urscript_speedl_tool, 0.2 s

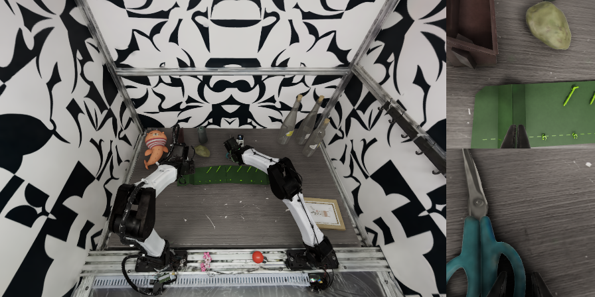R 105 890 657, 14 78 61, 98 -5 -17, 23. L -167 808 519, 5 83 56, 99 -11 6, 0. Camera 905, 1 78 62, 100 -1 0

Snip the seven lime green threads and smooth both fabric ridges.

speedl(in_tool([0.041, -0.013, -0.036, 0.02, 0.06, 0.04]), a=5) # right
rq_move(190) # right
speedl(in_tool([0.000, 0.000, 0.000, 0.00, 0.00, 0.00]), a=5) # left
rq_move(255) # left
